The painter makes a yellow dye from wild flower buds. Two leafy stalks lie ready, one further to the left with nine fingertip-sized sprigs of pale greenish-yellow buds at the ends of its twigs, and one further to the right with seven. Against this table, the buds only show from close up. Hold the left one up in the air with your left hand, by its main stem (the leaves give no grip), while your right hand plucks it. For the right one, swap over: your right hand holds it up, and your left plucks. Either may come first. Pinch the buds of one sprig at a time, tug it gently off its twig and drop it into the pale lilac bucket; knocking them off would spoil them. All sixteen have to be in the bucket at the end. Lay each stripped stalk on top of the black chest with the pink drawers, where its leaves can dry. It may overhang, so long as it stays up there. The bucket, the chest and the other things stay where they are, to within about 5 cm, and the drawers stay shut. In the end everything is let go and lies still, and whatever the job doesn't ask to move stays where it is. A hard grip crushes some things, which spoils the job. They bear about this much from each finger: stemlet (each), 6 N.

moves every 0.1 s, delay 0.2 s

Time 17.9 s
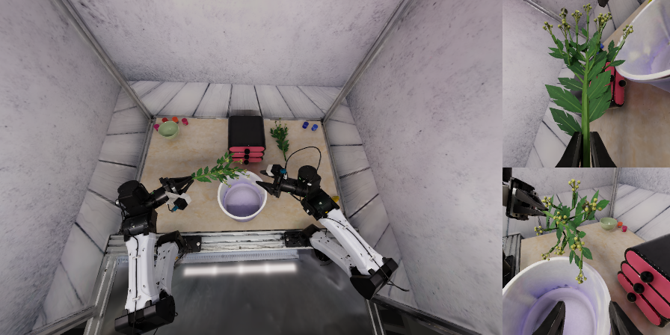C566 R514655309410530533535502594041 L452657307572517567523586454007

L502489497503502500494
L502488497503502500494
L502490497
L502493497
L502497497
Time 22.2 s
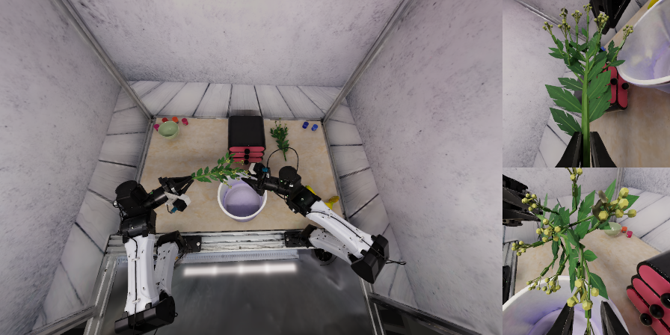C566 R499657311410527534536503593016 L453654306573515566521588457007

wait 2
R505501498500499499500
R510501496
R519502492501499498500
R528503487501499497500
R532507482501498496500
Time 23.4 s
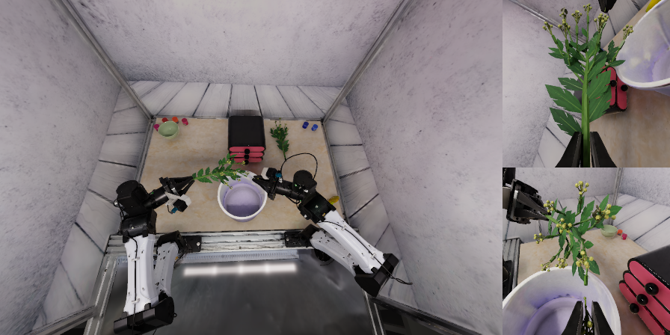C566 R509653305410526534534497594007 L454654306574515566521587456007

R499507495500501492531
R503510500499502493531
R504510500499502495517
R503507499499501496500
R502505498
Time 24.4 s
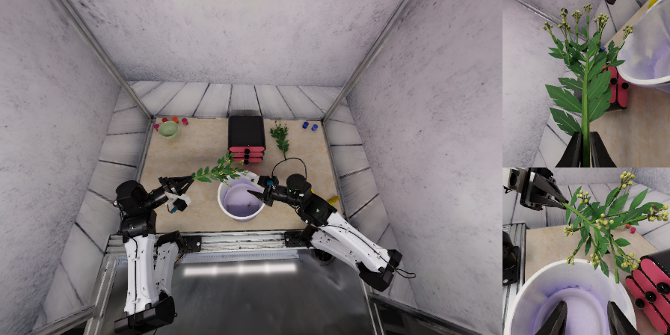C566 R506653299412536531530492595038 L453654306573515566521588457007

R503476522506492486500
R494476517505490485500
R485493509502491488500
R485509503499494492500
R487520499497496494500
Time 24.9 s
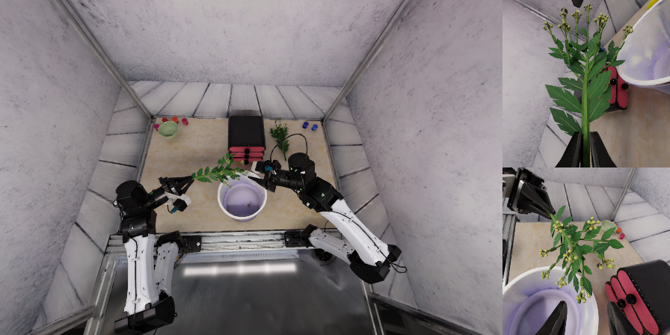C566 R505641308415542532525480595038 L453654306574515566521588457007

R488517500497498497500
R489514503
R491509504
R491508504
R491507505
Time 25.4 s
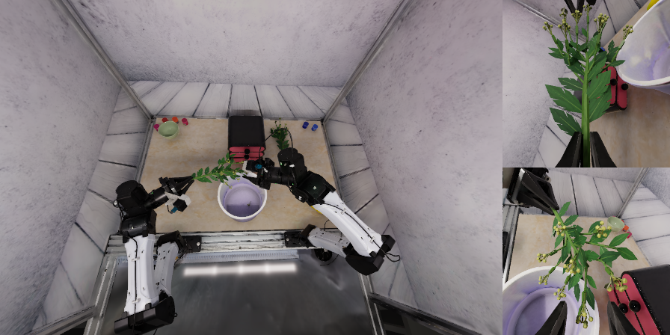C566 R500643309416548527518478596038 L454654306574515566521587456007

R491508505
R491508505
R493507504
R495507503
R497506502
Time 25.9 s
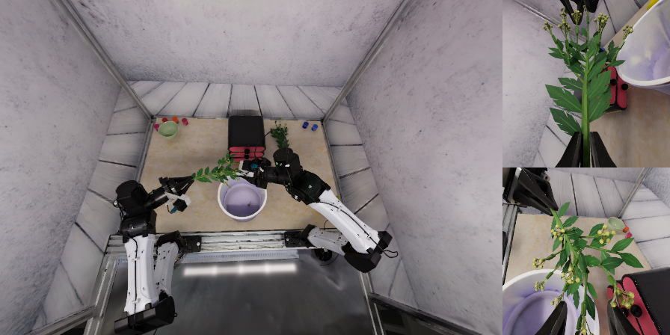C566 R497645310417548527518477596038 L454654306574515566521587456007

R497506502
R498507502
R498507502
R498507501
R498505500
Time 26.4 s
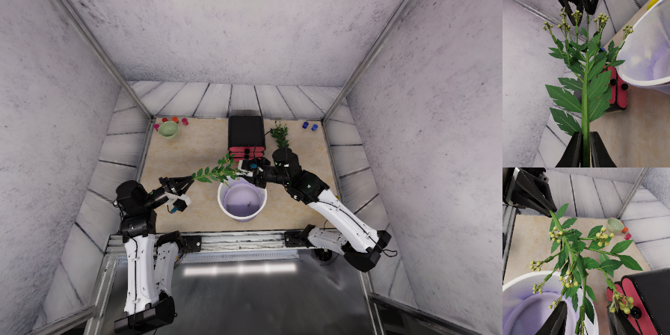C566 R497645311416547527518477596038 L454654306574515566521587456007

R499502500
hold
hold
hold
hold
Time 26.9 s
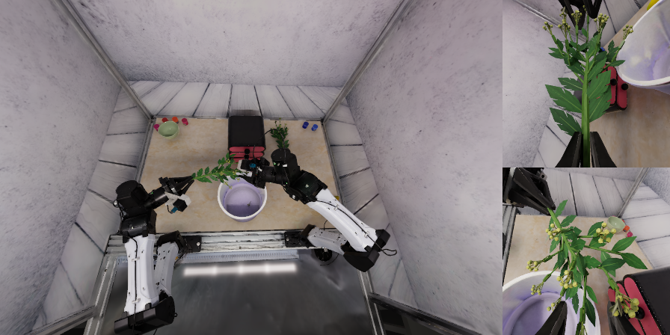C566 R496646311416548527519478596038 L454654306574515566521587456007

R500501499500500499470
R500500499500500499470
R500500499500500500485
hold
hold
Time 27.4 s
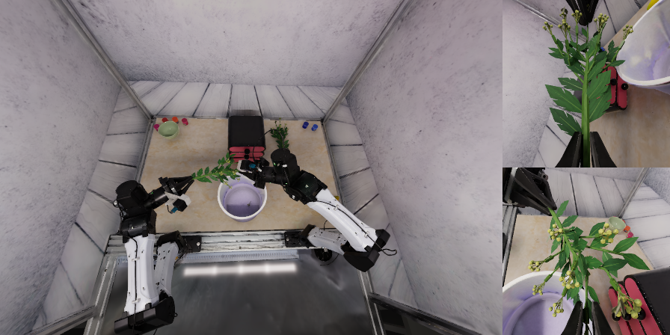C566 R496646311416548527519479596008 L453654306574515566521587456007

hold
R506497499500500499500
R511494497
R521488493501499498500
R529481489502498498500
R532482484503497498500
R534487482504497496500 L497502503499497501494
R524505478504496495500 L496504504499496501494
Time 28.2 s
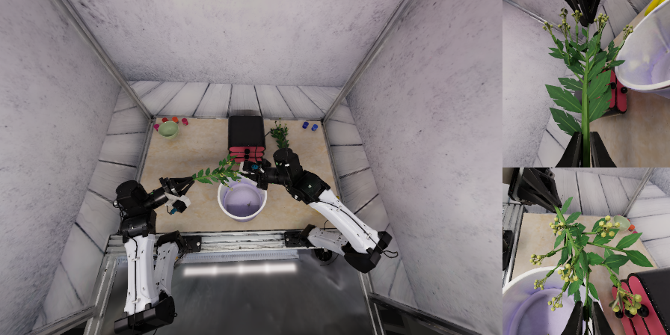C566 R499646309416549523515480597008 L455653305576514563521588456007

R509522472504493494500 L498503502
R501528476502493494500
R498524483502494494500
R498512490504496497500
R500505494504498499534
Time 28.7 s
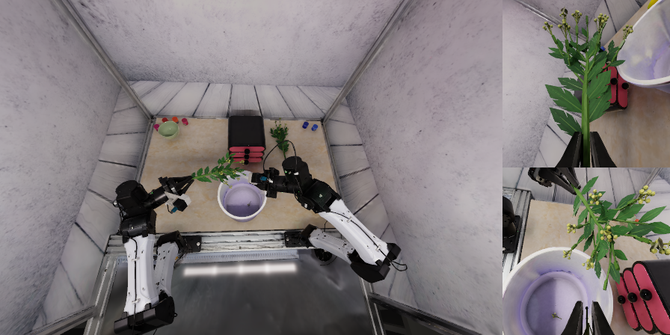C566 R506650302418553522511477597008 L453654306573515566521588457007

R501500496504499500534
R501494499504499501518
R501494500504499501500
R501495499503499501500
R501495499503499501500
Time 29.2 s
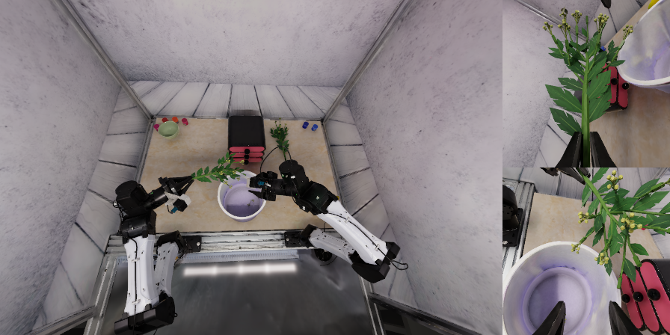C566 R505654300420556520507476597041 L453653306573515566521588457007

R501491502503498500500
R500489506503498499500
R500478516503495496500
R500469523503492493500
R503461531504489490500
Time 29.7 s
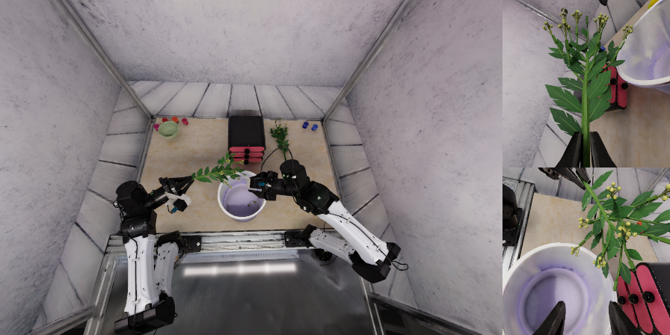C566 R505652300419555521506473596041 L453654306573515566522587456007

R505462530503486488500
R494473519501487488500
R482485507498488488500
R480507495494491490500
R483518493494494493500
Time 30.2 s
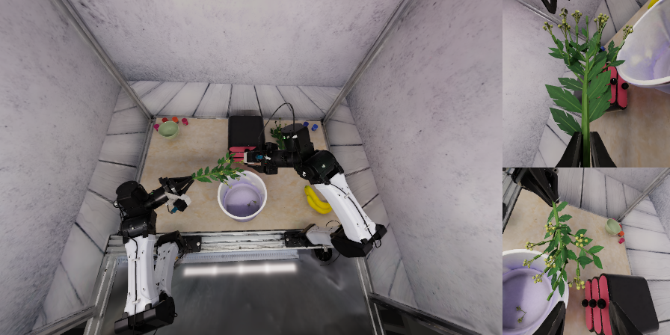C566 R503632316421557522497460592041 L453654306573515566522587457007

R491525495494498494500
R492521499495500496500
R491515501497500497500
R492512503
R492512504497501499500
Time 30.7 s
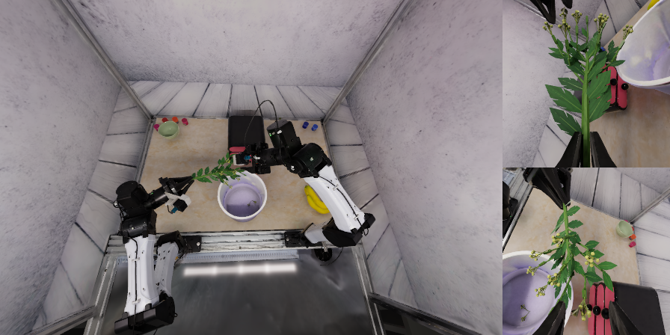C566 R496635315424563514486463592041 L454654306574515566522587456007

R491515505497501498500
R490515505496501498500
R491514504496501499500
R494512504496501499500
R496510503497502499500
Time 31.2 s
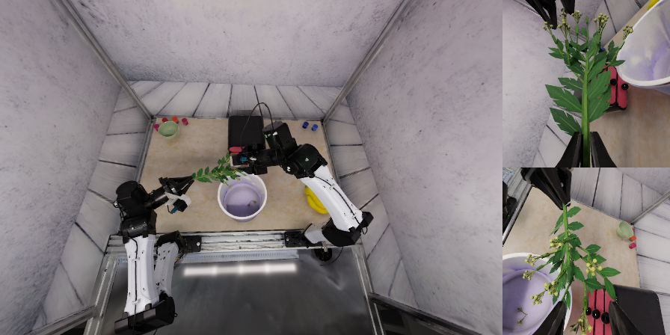C566 R493636315424563514485462591041 L454654306574515566522587456007

R497507502497501499500
R497507501497501499500
R498507501497501499500
R498507501497501499500
R498507501497501499500
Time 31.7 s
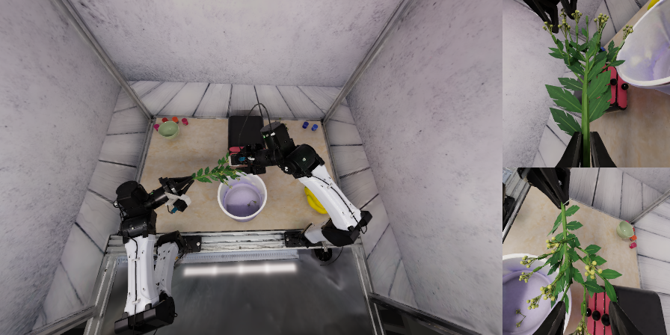C566 R492638316424563514486462591041 L454654306574515566522587456007

R499506501497501499500
R499504501
R500502500
hold
hold
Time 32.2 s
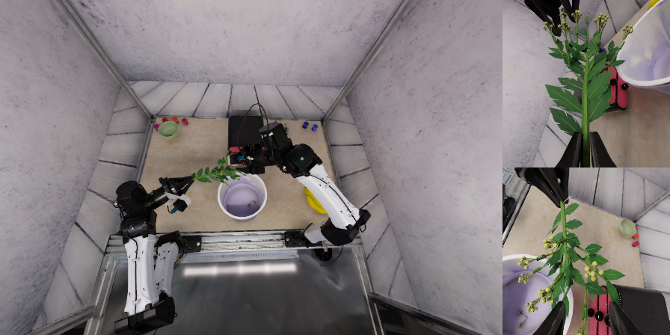C566 R492639316424564513486465593041 L454654306574515566522587456007

hold
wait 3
R501499499500499500468
R500499499500499500468
R500498500501499500483
R500498500
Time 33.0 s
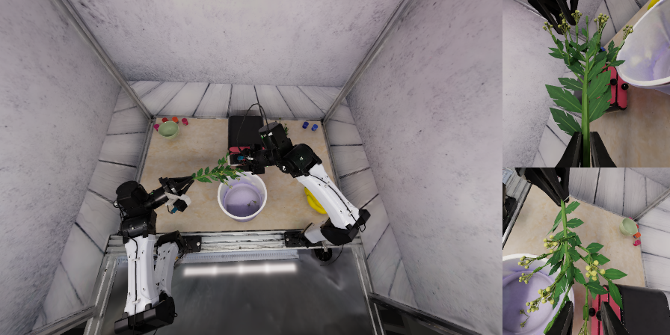C566 R492640316425565513486466593026 L454654306574515566522587456007

R500498500
R499498500
R504493500500500501500
R508489499500501501500
R516481497499502502500
R522475494498503503500
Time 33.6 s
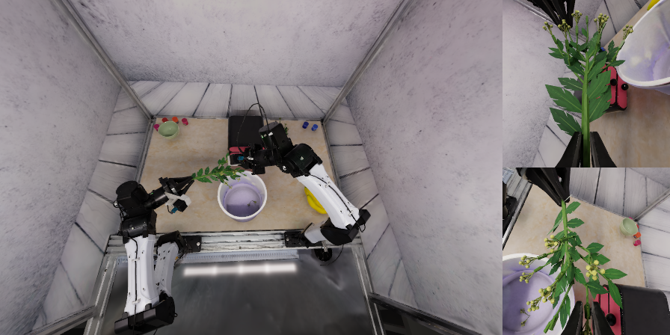C566 R492639316425565513486466593008 L454654306574515566522587456007

R525481489497505504500 L498501502
R525490481497506505500 L498501502
R518509472496507505500 L498501502
R511521471496508506500 L499501502
R503528476497509507500
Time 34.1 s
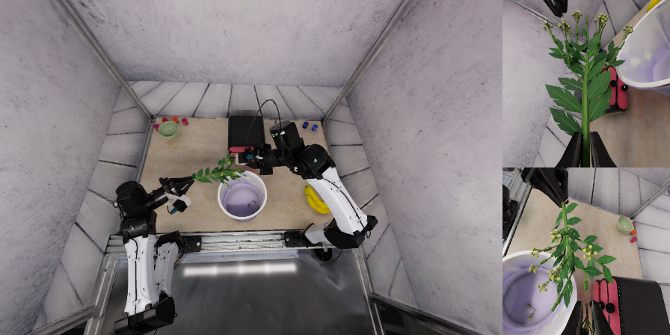C566 R500635313425564515491467594008 L454654306574514565521588457007

R498528481498509508500
R497527484499510509500
R498519489501510509500
R498511493502509509500
R497505497502509508500
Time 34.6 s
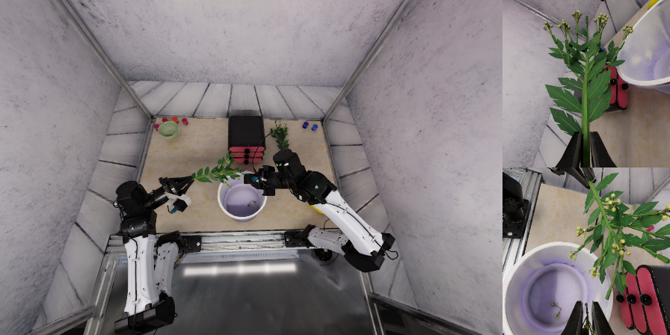C566 R503650300424563515498475597008 L454654306573515566522587457007

R497500502502507507533
R498498503502505505533
R499495505502504504518
R500496504502503503500
R501497502502503503500
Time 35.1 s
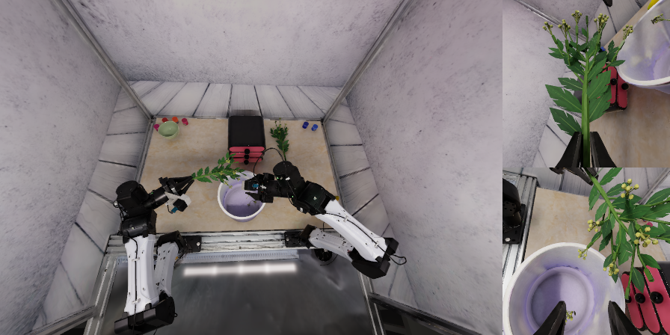C566 R503654297422560519505475597040 L453654306573515566522587457007

R501498502502502502500
R500496502501503503500
R498494503500504503500
R495490506498507505500
R494486508497511507500
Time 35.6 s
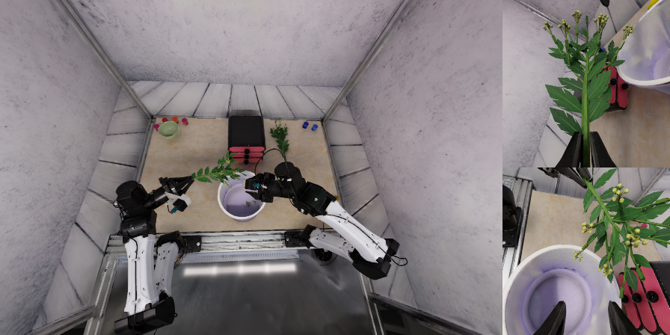C566 R503652298421557522508474596040 L453654306573515566522587457007

R491478512496515510500
R489472515495518512500
R481465518496517511500
R474461521497515510500
R473475521498511507500
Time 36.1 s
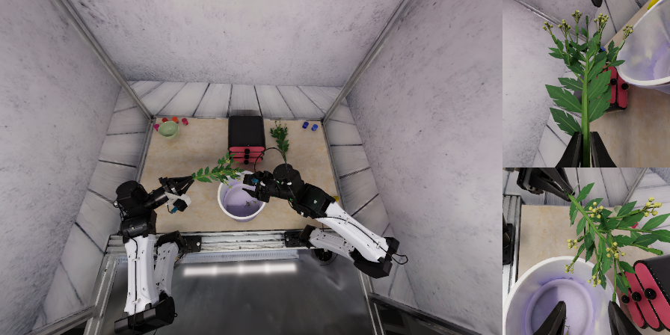C566 R500648300420552530523480595040 L453654306573515566522587457007

R479491518499508504500
R486501515499505502500
R487501512500503502500
R488498510
R490497508
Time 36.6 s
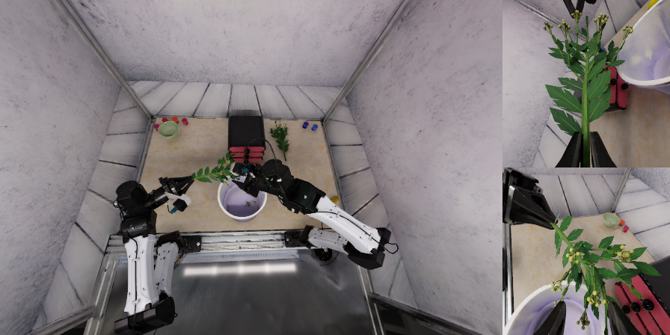C566 R491643305421549536533485593040 L453654306573515566522587457007

R490497507
R490498507
R489499507
R491499507
R493498505
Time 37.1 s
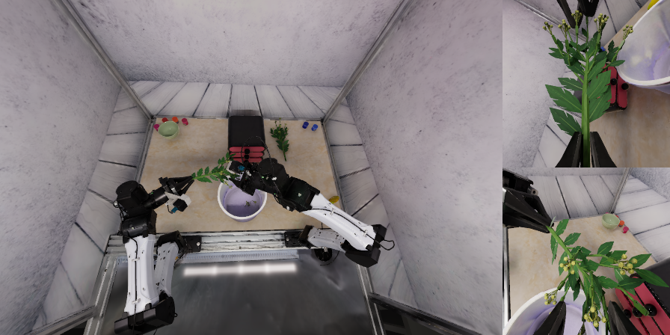C566 R489644307421548537534485593040 L453654306573515566522587457007

R495496504
R496495504
R496496503
R496496503
R497496503
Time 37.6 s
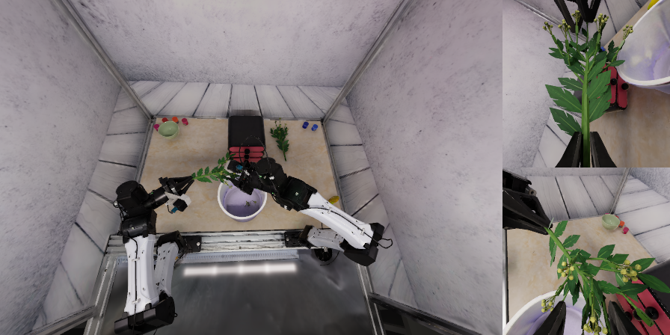C566 R487644308421548537535485593040 L453654306573515566522587456007

R498496502
R499497501
hold
hold
hold
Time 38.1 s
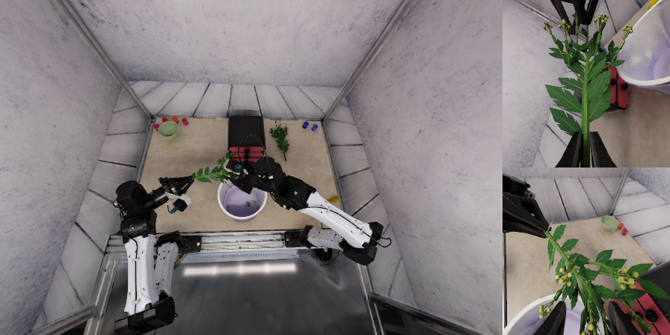C566 R486644309420547538535485592040 L453654306573515566522587456007

hold
R500500500500500499469
R500500500500500499469
R501500499500500499484
R501502499
R502503499
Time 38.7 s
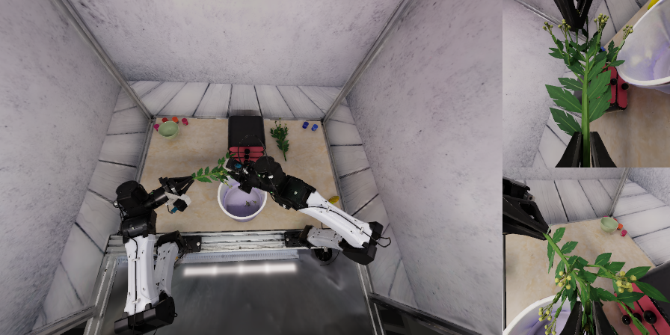C566 R486643309420547538535485592009 L453654306573515566522587456007

R502503499
R507499496
R512496494500500500500
R520488489500501501500
R528480484500501502500
R533488481499502504500
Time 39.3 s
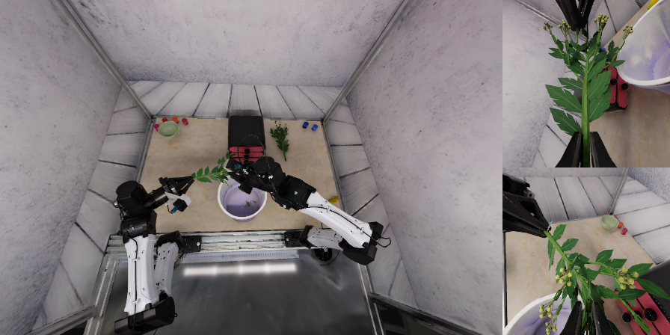C566 R487643308421548538535485592009 L453654306573515566522587456007

R534501481497503504500
R527525482496503504500
R520540487495504504500
R513540492495504505500
R507526496497504507500
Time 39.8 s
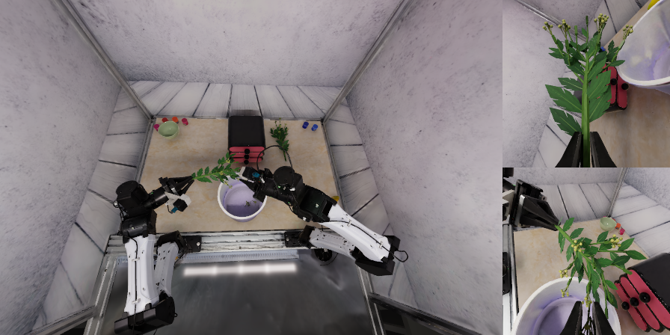C566 R497639301419544539537486592009 L453654306573515566522587456007

R505512499500504508500
R502501500501503508527
R501497501502502506527
R499496501501501505515
R500498501501501503500
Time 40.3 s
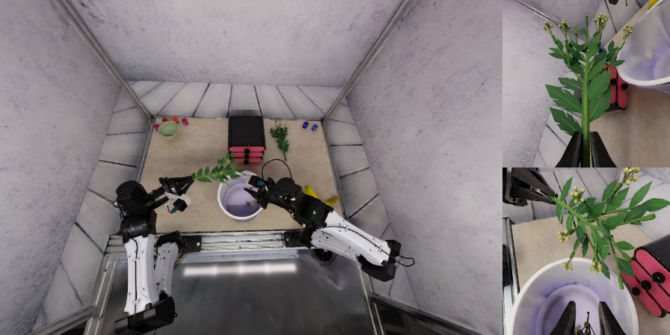C566 R502653299420544540541492591028 L453654306573515566522587456007

hold
hold
R500500500500501503500
R500499501499502504500
R499498503497504508500
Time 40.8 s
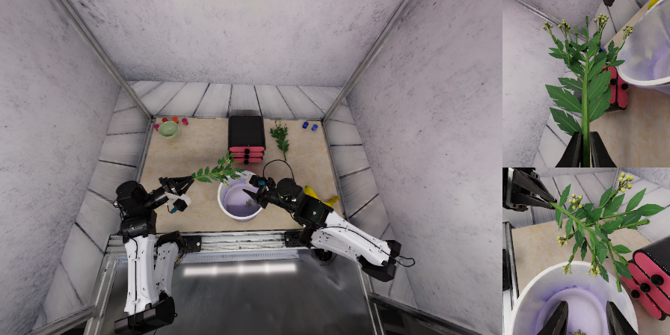C566 R502653299419542541542492591036 L453654306573515566522587456007

R498497504496506511500
R492497510495508512500
R485495515495508512500
R481495517496506509500
R480499517498504506500
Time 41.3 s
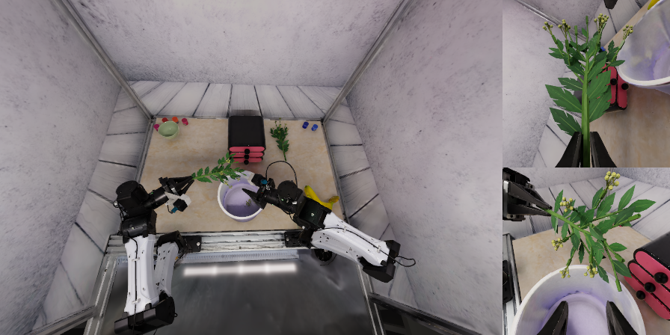C566 R501653300418536544547500588036 L453654306573515566522587456007

R483499513499502504500
R486495511501501503500
R488493509
R490492507
R490491507
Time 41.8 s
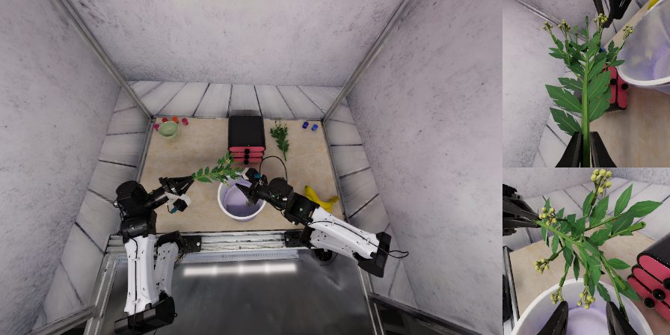C566 R495655305418534546551506586036 L453654306573515566522587456007

R490491507
R489492508
R490492507
R493491505
R495490503
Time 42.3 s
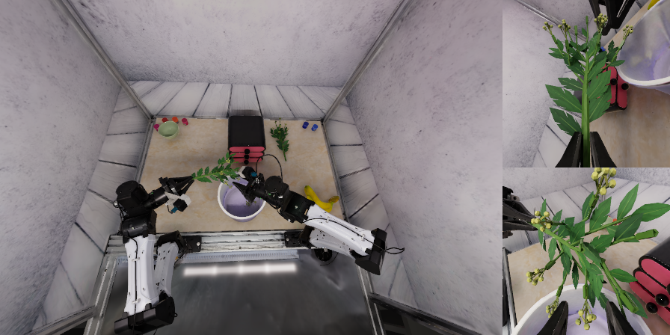C566 R492656306418534546551506586036 L453654306573515566522587456007

R496490503
R497491503
R497491503
R498494502
R499498502
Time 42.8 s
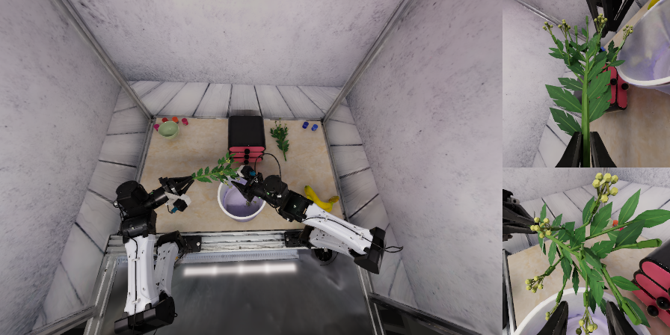C566 R491655307418532546551506586036 L453654306573515566522587456007

hold
hold
hold
hold
hold
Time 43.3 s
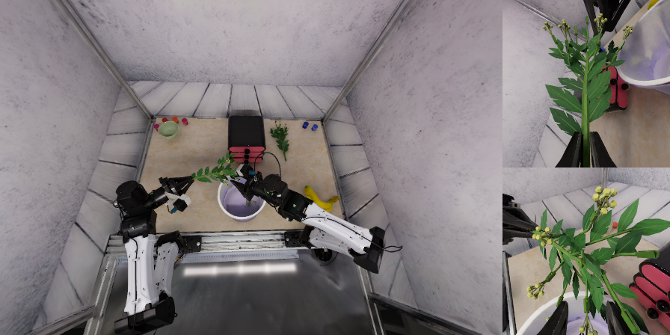C566 R490654307417532547551506586036 L453654306573515566522587456007

R500500500500500500473
R500500500500500500473
R500500500500500500486
hold
hold
hold
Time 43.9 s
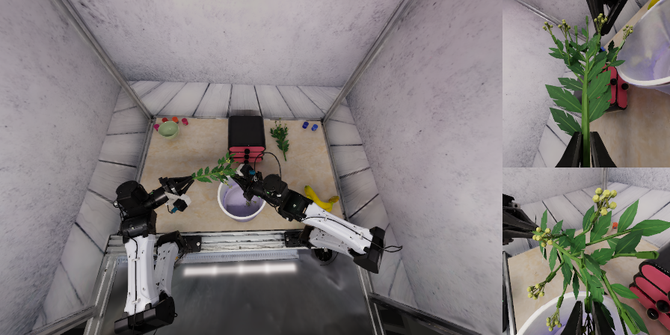C566 R490654307417532547551506586008 L453654306573515566522587456007

R505500497
R509499493500499499500
R519499487501498498500
R528499480501497497500
R531503476501494494500
R529510477501493490500
R521518482501490486500
R514523485501487483500
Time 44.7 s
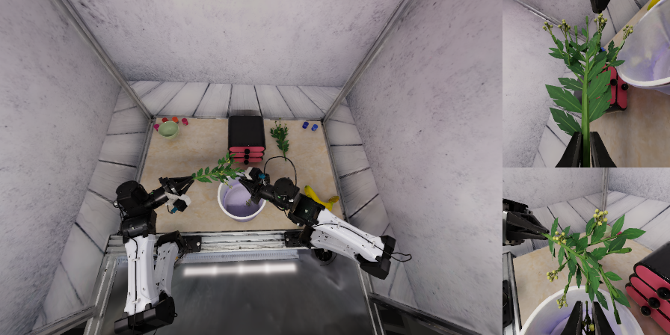C566 R498647303416528546549503587008 L454654306574515566522587456007

R509521489501488484500
R505513489501489488500
R502510490500492492533
R502510493499494494533
R502510495499496496518
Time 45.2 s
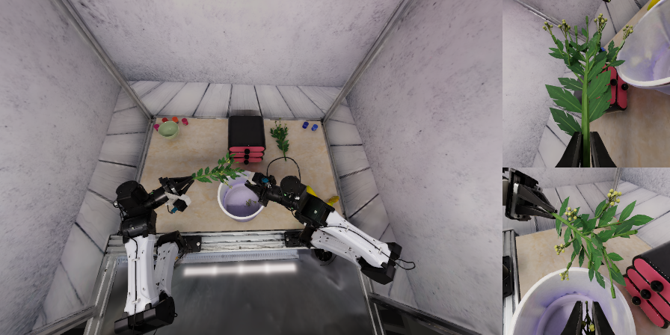C566 R502650300416537540541494591008 L454654306574515566522587456007

R502508496499498497500
R501506496499498498500
R501506497
R499500501499497497500
R498495505500497496500
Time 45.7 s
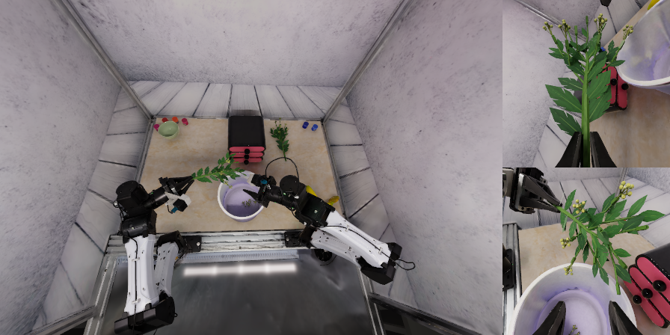C566 R502651299416540536537492593041 L454654306574515566522587456007

R492482514502493493500
R488472519504489491500
R484463525506485487500
R483464525506482484500
R477468519505482484500
